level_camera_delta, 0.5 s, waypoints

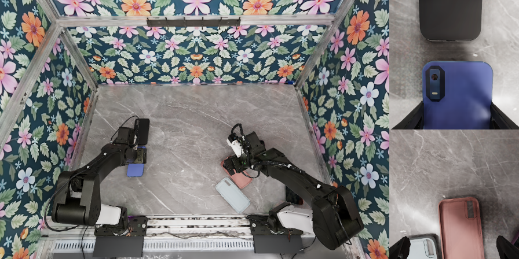R 165 885 367, -32 89 33, 85 12 51, 95. L -269 930 408, 3 94 34, 100 -3 -1, 72. Camera 970, -1 86 51, 100 1 0

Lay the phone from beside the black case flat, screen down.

R515531480494494480500 L495524494495501504483
